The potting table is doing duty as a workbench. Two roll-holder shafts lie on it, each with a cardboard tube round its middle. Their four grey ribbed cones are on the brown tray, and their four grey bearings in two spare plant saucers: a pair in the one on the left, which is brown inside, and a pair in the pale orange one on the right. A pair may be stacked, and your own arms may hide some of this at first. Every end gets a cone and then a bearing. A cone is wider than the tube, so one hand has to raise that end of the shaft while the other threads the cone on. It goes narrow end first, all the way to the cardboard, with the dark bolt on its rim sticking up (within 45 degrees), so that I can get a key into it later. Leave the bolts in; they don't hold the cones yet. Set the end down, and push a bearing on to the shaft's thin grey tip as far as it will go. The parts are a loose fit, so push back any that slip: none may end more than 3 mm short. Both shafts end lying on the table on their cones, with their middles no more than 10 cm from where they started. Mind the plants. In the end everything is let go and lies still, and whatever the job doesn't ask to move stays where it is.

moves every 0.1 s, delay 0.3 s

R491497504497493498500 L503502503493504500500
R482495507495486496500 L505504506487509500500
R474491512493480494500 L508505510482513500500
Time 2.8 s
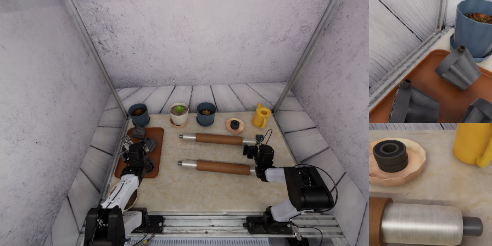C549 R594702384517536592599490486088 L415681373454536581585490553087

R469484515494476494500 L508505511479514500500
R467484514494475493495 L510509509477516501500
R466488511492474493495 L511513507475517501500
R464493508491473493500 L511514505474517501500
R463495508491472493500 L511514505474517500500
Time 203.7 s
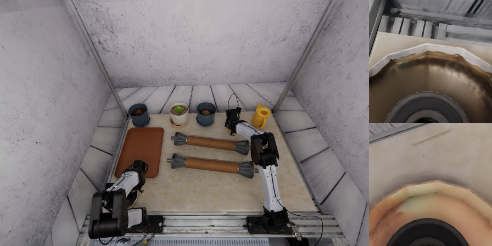C549 R581716438539565565589492455063 L401717316431572491484497599063

hold
R500494501501501500490 L500494502
R500488503503501501490 L500488505
R500474503505501501490 L499478511
R500459504508501501490 L497469518501501503490
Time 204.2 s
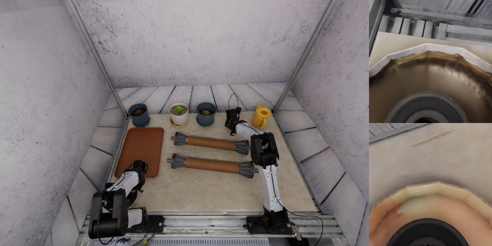C549 R581716438539565566589492455063 L401717316432573491484497599063

R500440502511501502490 L497458528502501505490
R501421501514501503490 L498453533501501506490
R502422503515501503490 L498464523500501506490
R501424509516501503490 L497477511500500506490
R509424502515503506490 L502483507498500501490
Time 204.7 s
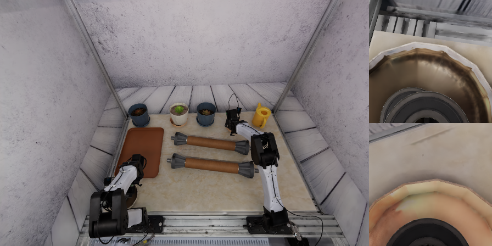C549 R581715437539566565589492455063 L402710322436576490483499599063

R516426492513504509490 L508480515497501496490
R515431492512504508490 L506480519
R523437490510506510490 L508483519501502496490
R528445489508507512490 L510488512497502493490
R529456483505507513490 L512490512495503491490
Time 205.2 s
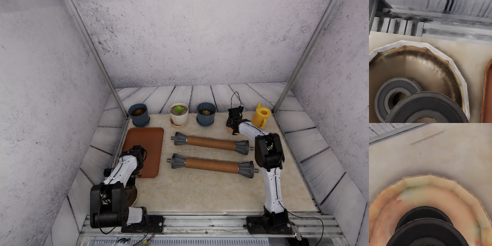C549 R582708432536568564589495456063 L405703328440579488484503599063

R529461477502508515490 L515489516497503488490
R527462475501508516490 L516490517497503486490
R520460479503507514490 L514492514497503488490
R517460477503508515490 L516494514497504486490
R515462474502509516490 L517495514497504484490
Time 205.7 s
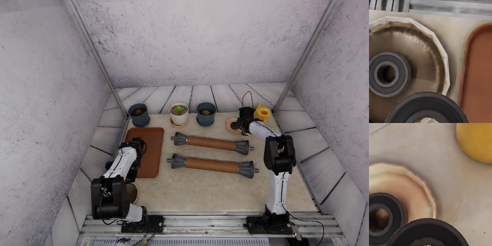C549 R594707422532577555585502448063 L410700334454588487486508599063

R511463480503507514490 L514495512498503487490
R512466476502508515490 L516495515499503485490
R511468473501509516490 L519496515499503483490
R507468478502508513490 L515496513499502486490
R507469475501509514490 L517497515499503484490
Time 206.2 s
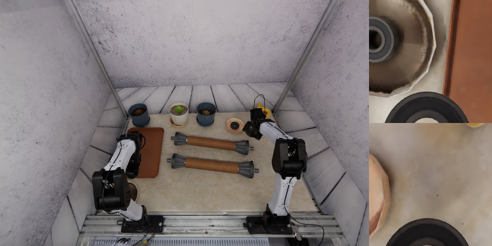C549 R602708409523587543578510438063 L417700340473595485492514599063

R506471473500510515490 L520498516499503482490
R504471478502508513490 L517498513500502486490
R506473473500509514490 L519499515501502484490
R505474470499510516490 L522498516501503481490
R502474477501508513490 L518498515501502485490
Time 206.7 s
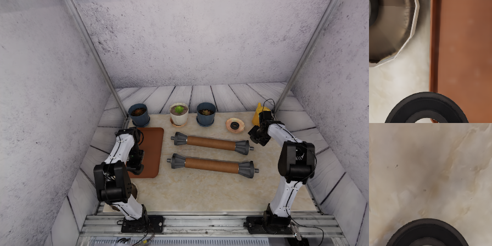C549 R606710397512594532568515429063 L424701346494598482498517598063

R501475473499509514490 L520499518502502482490
R499477470498510516490 L524499517502502480490
R498478464496511519490 L528501522503502476490
R499480459494513521490 L531502524503502474490
R497480460494513521490 L533502524504501472490
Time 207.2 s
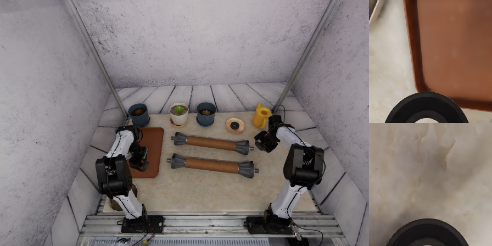C549 R610711384501598522556518419063 L431703351514597482504518598063

R493481461493513522490 L534502525505501471490
R489481463493513522490 L534503526507500471490
R487480464493513523490 L535504528509499471490
R484480466493514523490 L534506528509498472490
R482479466492514524490 L533507527509498474490
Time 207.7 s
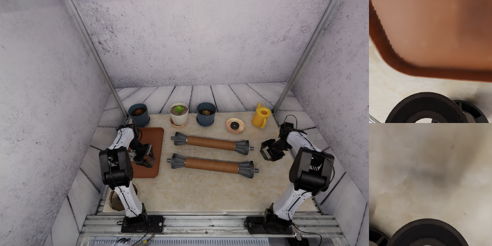C549 R613713369482598511537517409063 L440708358542589481511515598063

R480479468491514524490 L529514520507498479490
R478478469491515524490 L525519514506498484490
R477478470490515524490 L519513508504498489490
R476479470490515525490 L514505507503498492490
R477480473490514524490 L512497508503498493490
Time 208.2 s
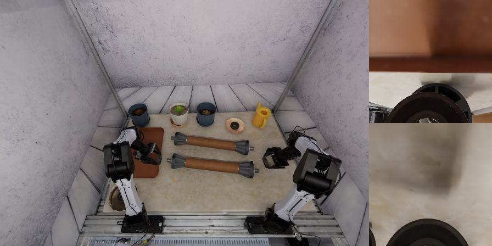C549 R612716356463593504517511402063 L449714365563576487513506599063

R477482476491513522490 L512495507503498494490
R478483481493511519490 L511495505502499494490
R479485487495508516490 L511495503501499494490
R482486492496506513490 L510495502500499495490
R484488495498505511490 L507496501500499496490
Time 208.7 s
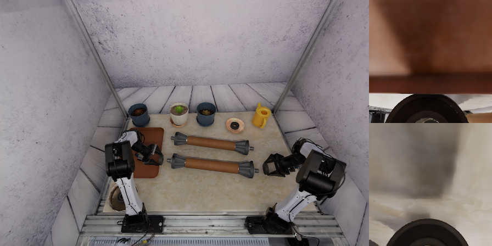C549 R608717346447585501501502400063 L451718366566574490512503599063

R485490497498504510490 L504498501
R485492497498504510490
R486492498498504510490
R486491498498504510490
R487489497497504510490
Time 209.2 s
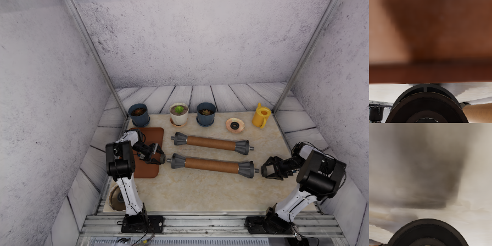C549 R606719343443582501497500400063 L453717367570571491512501599063

R487487498498504510490
R487486498498503510490
R487485497497503510490
R487485497497503510490
R488486496497503509490
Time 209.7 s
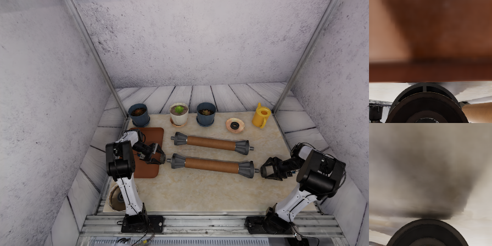C549 R606721344443582502496500400063 L454717367570571491512501599063

R490487496497502507490
R493490496497501505490
R495492497498501503490
R498494498
R500497499
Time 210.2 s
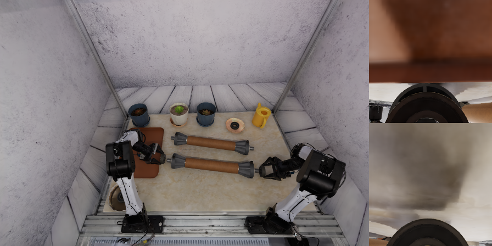C549 R603719343438578503494499400063 L454717367570571491512501599063

R501498500
R501498501
R501499501
hold
hold
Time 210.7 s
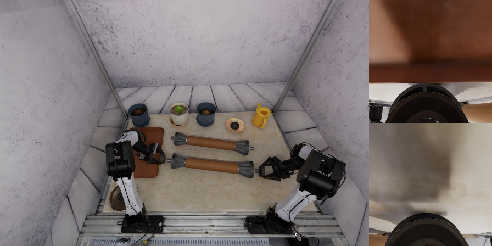C549 R602718343435576502493496400063 L454717367570571491512501599063

hold
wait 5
R500501501 L503501498
R498501502 L505501496
R498501502500499500490 L506501496
R497501503 L508499497501499501490
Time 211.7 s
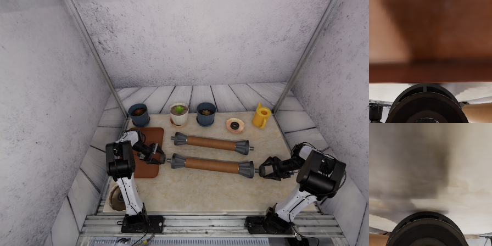C549 R602717343436577502493497400063 L454717367570571491512501599063

R496501503 L508497499
R496502503 L507494501
R495502503 L506491503504499500490
R494502503 L507490504504499500490
R494502502 L506490503504500500490
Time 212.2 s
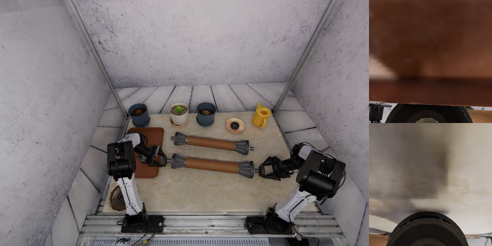C549 R602718343436577502493497400063 L456720364570571488511505599063

R495502501 L506490503504500500490
R496502500 L504489503504500499490
R496502499 L503489502504500499490
R496502499 L503489502504500499490
R496502499 L503489502504500499490
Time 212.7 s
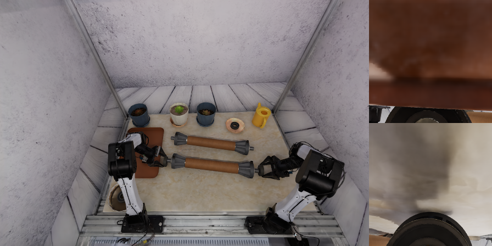C549 R601718344436577502494497400063 L457721364569571489510506599063

R496501499 L503490503504500499490
R497500500 L502491504504500499490
L501494503
L501497502
hold
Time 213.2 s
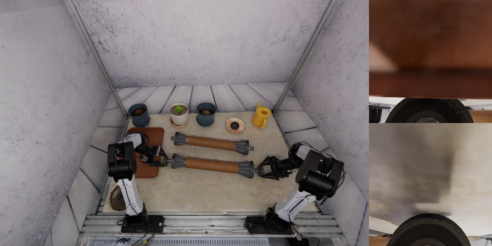C549 R600718344436577502494497400063 L457719364569572490511503599063

hold
hold
R497500500500500500508 L503499501500500500508
R495500500 L505499501
R492500500 L508498500
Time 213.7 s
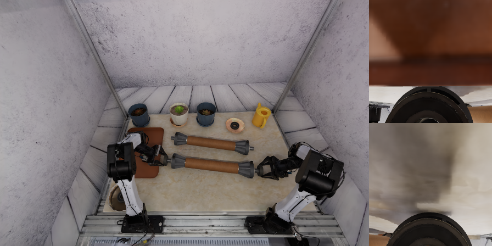C549 R600718344436577502494497400063 L458718365570571491510502599063

R492499501 L509498500
R492499502 L510498499
R491499502 L511498498
R494499502 L507498499
R493499502 L507498499
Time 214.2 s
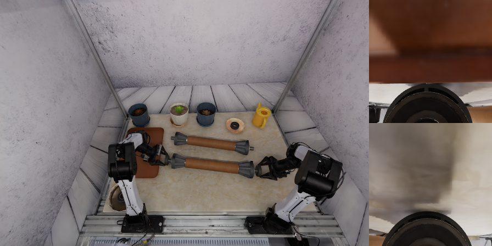C549 R598718344436577502494497400063 L459718365569571491511501599063

R493499502 L507498499
R494499502 L507498499
R493499502 L509498499
R493499502 L509498499
R493499502 L507498499
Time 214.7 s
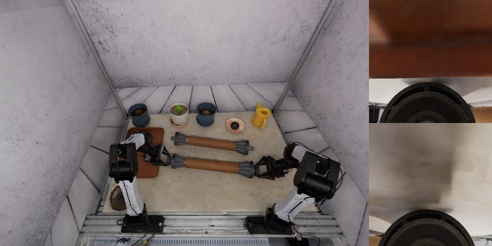C549 R595718344436577501494497400063 L463718365569572491511502599063

R495499502 L506498499
R495499502 L506498499
R495499502 L505498499
R495499502 L506498499
R495499502 L506498499
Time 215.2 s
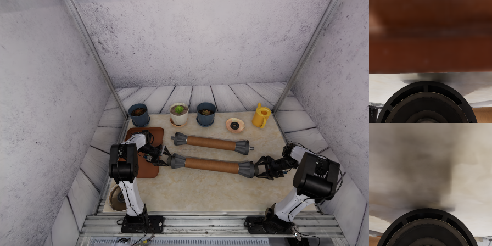C549 R594718344437578502493497400063 L464718365569572492510502599063

R496499502 L505498499
R496499501 L505498499
R496499501 L505498499
R496499501 L505498499
R496498501 L505498499
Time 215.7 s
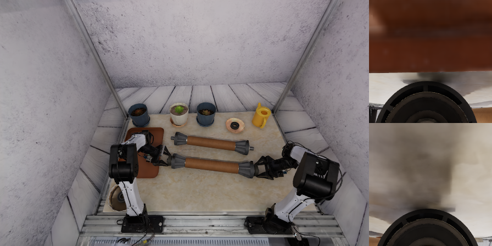C549 R594718344437578502493497400063 L464718365569572492510502600063

R496498501 L505498499
R496498501 L505498499
R497499501 L505498499
R497498501 L505498499
R495498501 L507498499
R493498502 L508497499
R493498502 L508497498
R493498502 L508497499
R493498501501499503500 L508497499500501497500
R493498501501499503500 L508497498500501497500
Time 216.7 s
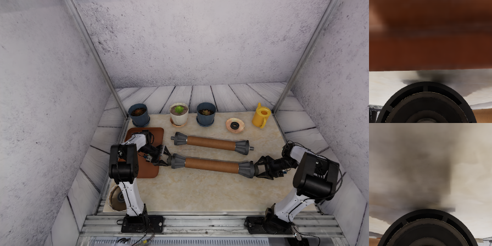C549 R594718344438578502493497400063 L464718365568573492510502600063

R493498501501499503500 L508497499500501497500
R493498501501499503500 L508497498499501496500
R493498501501499503500 L508497498499501496500
R493498501501499504500 L508497498499501496500
R493498501501499504500 L508497498499501496500
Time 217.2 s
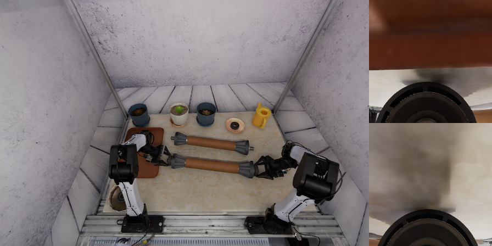C549 R594718344438579502493497400063 L464718365567574492510501600063

R493498501501499504500 L508497498499501496500
R493498501501499504500 L508497499499501496500
R493498501501499504500 L508497498499501496500
R493498501501499504500 L508497498499501496500
R495498501501499504514 L506497499499501496514
R498498501501499504511 L503497499499501496511
R502501499500500501506 L498500500499501499506
R512506498499500496500 L487507502499499504500
R509508498499500495500 L488509502499499505500
R505508499499500495500 L490509502499499505500
R505508499499500495500 L490509502500499505500
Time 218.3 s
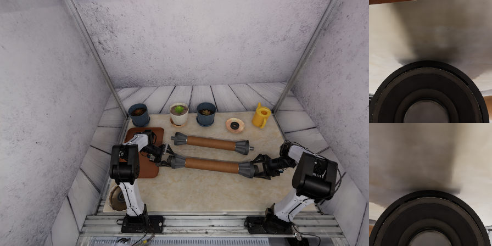C549 R589716345432574503494498400075 L469715364572568491512501599075

R503508499499500495500 L492509502500498505500
R501509499499500495500 L494509502500499505500
R498509500499500495500 L496510501499499505500
R499509500499500496500 L499512501499499505500
R499509499 L502511500499499504500
